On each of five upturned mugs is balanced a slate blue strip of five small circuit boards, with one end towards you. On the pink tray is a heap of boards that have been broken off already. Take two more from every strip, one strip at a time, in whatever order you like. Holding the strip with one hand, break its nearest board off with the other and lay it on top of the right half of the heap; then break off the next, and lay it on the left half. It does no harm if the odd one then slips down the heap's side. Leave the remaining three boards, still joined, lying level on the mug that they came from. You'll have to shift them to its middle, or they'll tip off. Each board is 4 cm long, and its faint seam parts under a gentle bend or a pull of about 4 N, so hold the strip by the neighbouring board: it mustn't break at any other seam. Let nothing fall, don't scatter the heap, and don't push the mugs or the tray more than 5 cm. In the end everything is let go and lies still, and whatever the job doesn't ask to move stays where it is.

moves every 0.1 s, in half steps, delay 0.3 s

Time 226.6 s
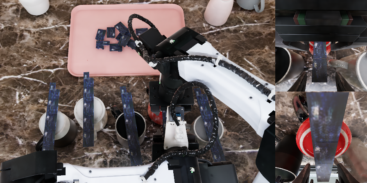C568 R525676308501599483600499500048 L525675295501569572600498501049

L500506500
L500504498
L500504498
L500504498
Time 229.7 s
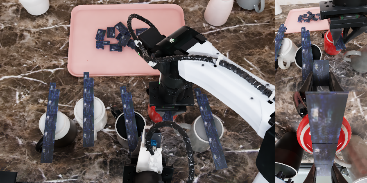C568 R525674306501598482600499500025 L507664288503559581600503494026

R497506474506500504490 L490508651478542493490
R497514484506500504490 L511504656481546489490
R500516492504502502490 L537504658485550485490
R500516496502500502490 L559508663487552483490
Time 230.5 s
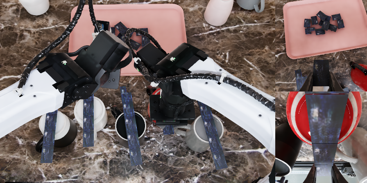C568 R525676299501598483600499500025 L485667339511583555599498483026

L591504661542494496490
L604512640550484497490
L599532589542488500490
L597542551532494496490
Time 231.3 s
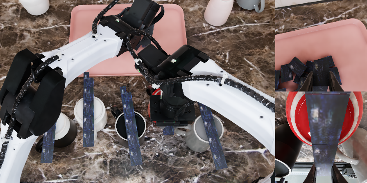C568 R525677299500599484600500500025 L507687379512576564598503479026

L517464523515498489490
L515468519513498489490
L515470517511498489490
L515470517511498489490
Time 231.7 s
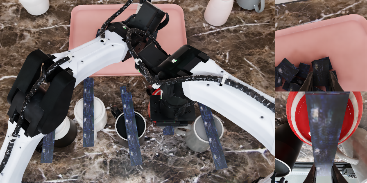C568 R525677299500599484600500500025 L509691380511575566598504480026

L513472515512500491490
L511476513510500493490
L506482508506500496490
L502488504
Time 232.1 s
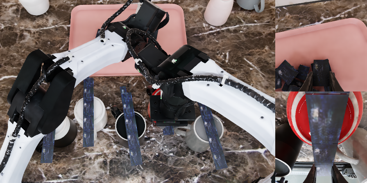C568 R525676299500599484600500500025 L510690381512573568598502481026

L500490502
L500492500
L502492500
L502492500
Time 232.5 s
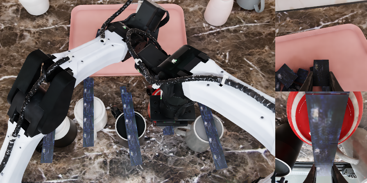C568 R525676299500599484600500500025 L511688383513571570598501481026

L500492500
L500496498
hold
hold
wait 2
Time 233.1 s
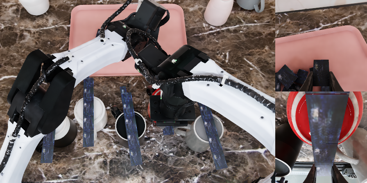C568 R525676299500599484600500500025 L511688383513570570598501481026

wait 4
L500510498
L502522500
L504532500
L504542500
L504542500
L502540498
L502538500
L502540498
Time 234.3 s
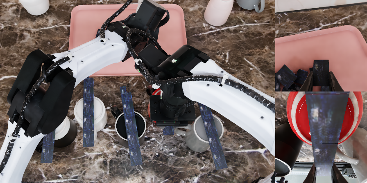C568 R525676299500599484600500500026 L511688383513570570598500481026

L502538498
L502540498
L500540496
L500536496
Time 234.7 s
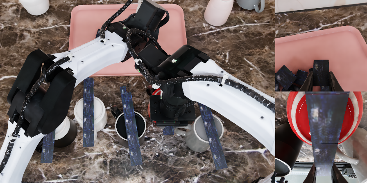C568 R525676299500599484600500500026 L511688383514569571598500481026

L500522496
L502504500
L504494500
L504492500
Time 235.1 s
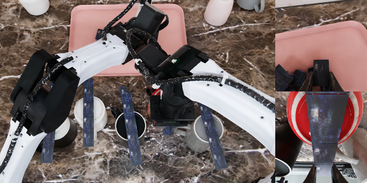C568 R525676299500599484600500500026 L511693383513571570598501481026

L504494500
L502494500
L502494500
L500494500
L500494502
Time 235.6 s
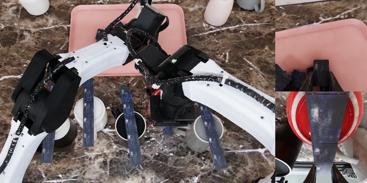C568 R525676299500599484600500500026 L511694383513571570598501481026

L500494500
L500494502
R500500500500500500523 L500494502500500500515
R500500500500500500523 L500494500500500500515
R500500500500500500520 L500494500500500500513
L500494502
L500494500
L500494502
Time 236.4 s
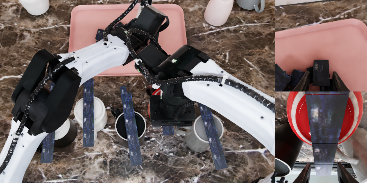C568 R525676299500599484600500500047 L511694383513571570598501481039

L500470500
L500444500
L491426486492506500500
L480414469484512503500
L452404461476522495500
L434398460469530486500
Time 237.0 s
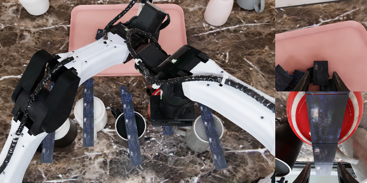C568 R525676299500599484600500500047 L511691383512571569598501481039

R499496514 L406402433465524482511
R500490528 L388418400459518484511
R500492544 L400440359466502494506
R503500554 L421444342478490501500
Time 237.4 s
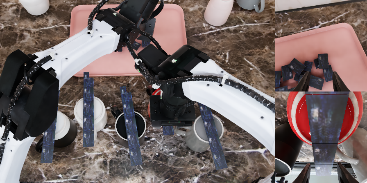C568 R525676299500599484600500500047 L506677379519577561597496474042

R507516552496500494500 L442452327488480507500
R506524544496500494500 L452454326496472508500
R506520528496500494500 L466460326502470508500
R505514518 L472466327504470508500
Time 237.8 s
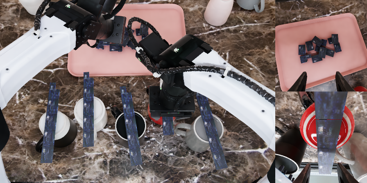C568 R524674305498599486600502500047 L488664361520583552597490478049

R505510514 L491476332504472506500
R505510512 L505484335504472506500
R507512510 L523496344506474506500
R507514510 L532506352508474506500
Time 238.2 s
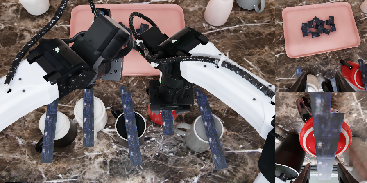C568 R524675308498599484600502500047 L488655332515582555599493485049

R504512508 L551518371514472505500
R502506506 L572528390518470503500
R500500504 L594560419522472505500
L603582440522476507500
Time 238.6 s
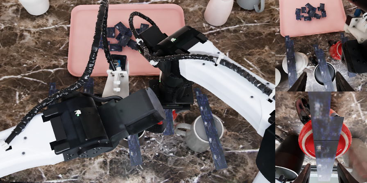C568 R525676308499599483600501499047 L498652304513580559599493487049

L587588479521480509500
L574584504519484509500
L538562530514488507500
L518544541512492505500
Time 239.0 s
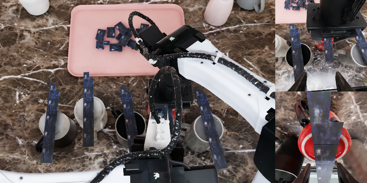C568 R525676309500599484600500500047 L519661287509575566600494493049

L499532548510494505500
L491532555508494508500
L481542551507496514500
L470550544505496518500
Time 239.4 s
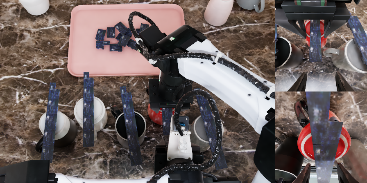C568 R525676309500599484600500500047 L528671288506572569600495497049

L472544530503498518500
L477532519503500518500
L481524513503502516500
L481524511503502516500
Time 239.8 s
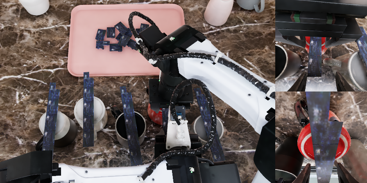C568 R525676309500599484600500500047 L527673295504570571600493501049

L481524511503500516500
L478524509503500516500
L480522509503500514500
L482516507501500512500
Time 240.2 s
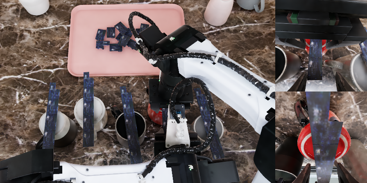C568 R525676309500599484600500500047 L527674295504570571600493501049

L490506505500500506500
L494500500
hold
hold
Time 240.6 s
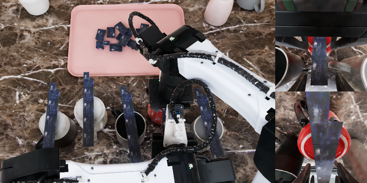C568 R525676309500599484600500500047 L525677297500570572600499501049

hold
hold
hold
hold
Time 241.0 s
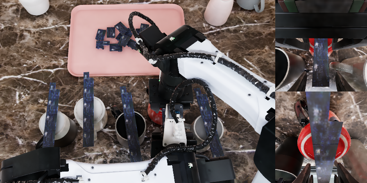C568 R525676309500599484600500500047 L525677297500570572600500501049

hold
R500502500500500500460 L502498500500500500460
R500502500500500500460 L502498500500500500460
R500500500500500500472 L502498500500500500469
R500502500500500502475 L502498500500500498475
R500502500500500502475 L502498500500500498475
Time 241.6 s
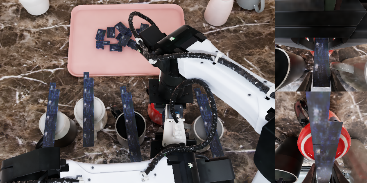C568 R525676309500599484600500500027 L524677297499570572600501501029

R500502500500500502475 L502498500500500498475
R500496500 L502492498510500499490
R500490500 L502486496520500499490
R500486500 L500472504542496496490
R500484500 L500458508564494492490
R500486504 L496464500570494494490
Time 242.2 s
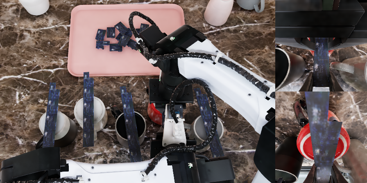C568 R525676309500599483600500500025 L524677297499569572600501501026

R502490506 L494472492566496496490
R502492506 L487464475544496502490
R503492510506498498490 L480454461521498509490
R502498506 L468434464502500506490
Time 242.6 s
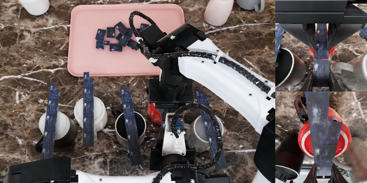C568 R525675308499598481600501499025 L524676295498553585600501501026

R500504504 L460426468490502503490
R498506502 L432422494478508501490
R498510502 L411416513464514500490
R498510500502498502523 L397424552462514498490
